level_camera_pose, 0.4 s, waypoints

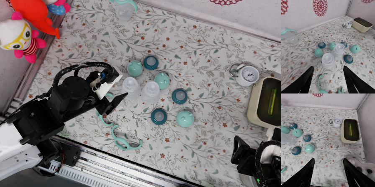R 319 531 -21, 15 72 67, 97 0 -22, 71. L -69 548 153, 65 57 50, 61 0 -79, 73. Camera 762, 1 97 23, 100 -1 0
R580633245515572567597500478071 L483637288565557550561500421073

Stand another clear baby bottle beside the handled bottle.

R580633245515572567597500478072 L481639286563559550561501421074
